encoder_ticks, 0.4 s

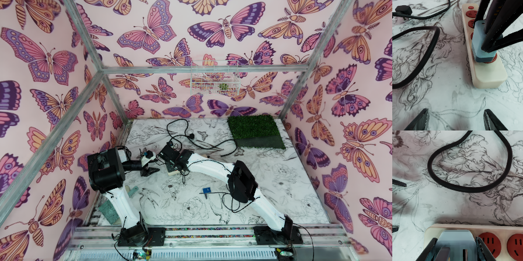R joints 61 140 124 -45 19 33, 336 180 72, 50 24 -83, 39 -92 -3, 41. L joints 22 116 62 -43 59 97, 343 285 37, 27 -82 -50, -95 -31 -1, 57. Camera -121 60 871, 66 0 -75, -1 -100 0
2742,3644,3458,1535,2263,2422,41,2297,3366,2753,1564,2724,3157,57

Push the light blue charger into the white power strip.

2741,3642,3456,1528,2258,2430,54,2297,3366,2753,1564,2724,3157,58
